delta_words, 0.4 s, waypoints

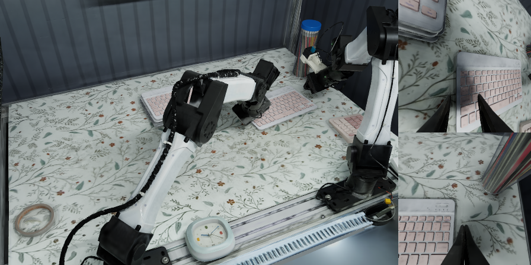R 383 680 1029, -34 74 59, 86 -1 51, 0. L 166 688 880, 10 80 60, 79 -43 44, 41. Camera 712, 0 66 75, 100 0 0

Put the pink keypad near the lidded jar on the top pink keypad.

R right 3 down 23 near 13 tipnear 4 cw 1 tipright 1 L left 5 down 3 away 1 ccw 1 tipleft 1 close 1
